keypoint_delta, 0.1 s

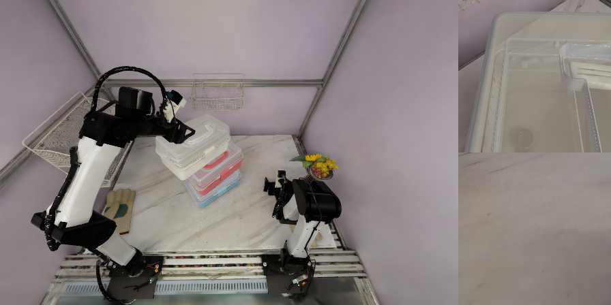R 256 769 438, -1 34 94, 100 0 1, 91. L -157 389 434, 54 58 61, 75 -1 -66, 71. Camera 801, 1 77 63, 100 -1 0

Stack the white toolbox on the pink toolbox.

R499500500493499499502499501 L512476496483476532547474482
